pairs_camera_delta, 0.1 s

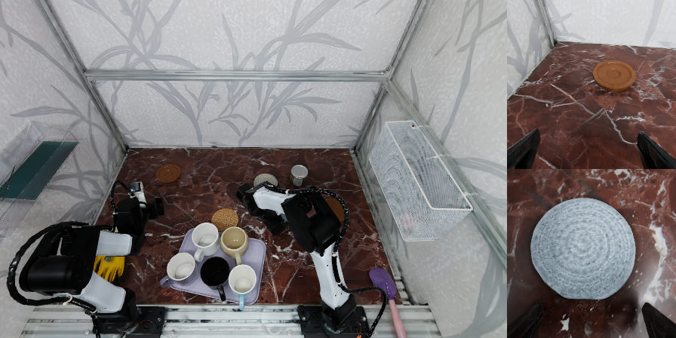R 100 198 954, 48 37 79, 46 66 -59, 93. L -406 114 924, -19 -45 87, 98 -12 15, 93. Camera 877, 0 -64 -77

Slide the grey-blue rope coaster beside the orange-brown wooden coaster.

R: position x=+5 y=-2 z=+14 rotation rx=+1.4 ry=-0.5 rz=+1.0 | L: position x=+0 y=+0 z=+0
